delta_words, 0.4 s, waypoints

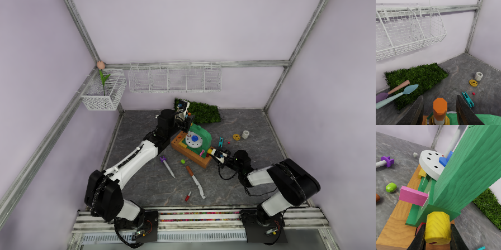R 136 779 428, -74 23 63, 51 -42 75, 28. L 5 569 523, 56 24 79, 82 -1 -57, 39. Camera 888, 0 78 63, 100 0 0

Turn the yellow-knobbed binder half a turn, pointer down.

R right 2 up 4 away 1 tipaway 12 cw 1 tipright 7 close 28 L right 0 tipaway 0 open 1
